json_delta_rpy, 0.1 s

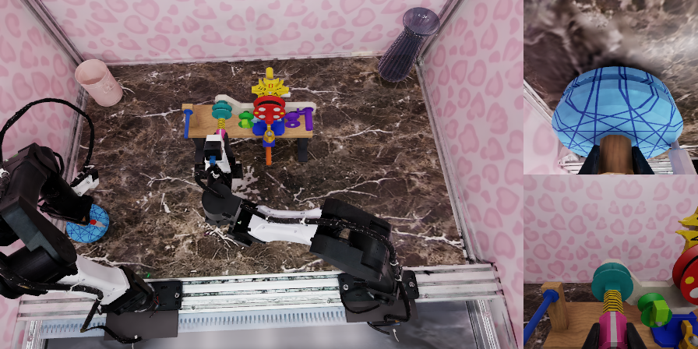R 338 79 225, 100 -3 1, -3 -100 1, 21. L 200 471 56, -26 7 -96, -26 -97 0, 24. Camera 5 -2 879, 34 -1 -94, -4 -100 0

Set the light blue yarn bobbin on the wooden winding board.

{"right": {"position": {"x": 2.6, "y": -0.5, "z": -0.3}, "grip": 0.08}, "left": {"grip": 0.11}}
